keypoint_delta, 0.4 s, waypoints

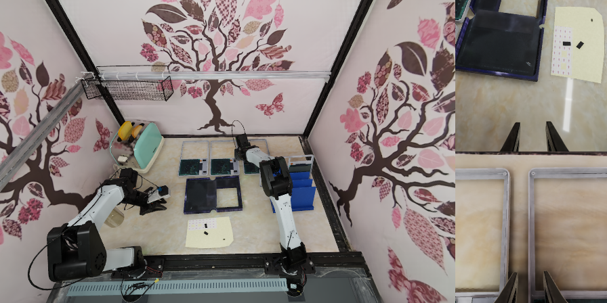R 79 877 701, -2 81 58, 100 0 4, 26. L -291 780 344, 59 80 11, 20 -1 -98, 26. Camera 892, -1 77 64, 100 1 0

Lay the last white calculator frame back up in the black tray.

R503457504495501498504501499 L500500500501500496499500504
